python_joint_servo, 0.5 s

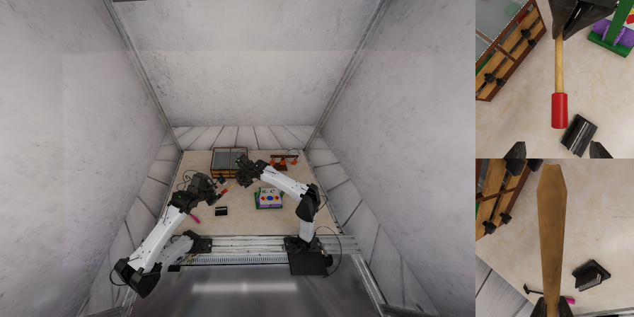R joints 48 111 105 -59 -5 100, 305 49 191, 22 38 -90, -73 -54 -41, 10. L joints -26 54 58 -54 12 26, 218 162 236, 49 -46 -75, -79 -59 -15, 50. Camera -117 59 902, 65 -1 -76, -1 -100 0
right.servo_j([0.839, 1.932, 1.833, -1.030, -0.095, 1.740])
right.gripper.move(0.010)
left.servo_j([-0.455, 0.946, 1.017, -0.941, 0.206, 0.454])
left.gripper.move(0.050)

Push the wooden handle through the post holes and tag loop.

right.servo_j([0.840, 1.925, 1.835, -1.028, -0.095, 1.732])
right.gripper.move(0.000)
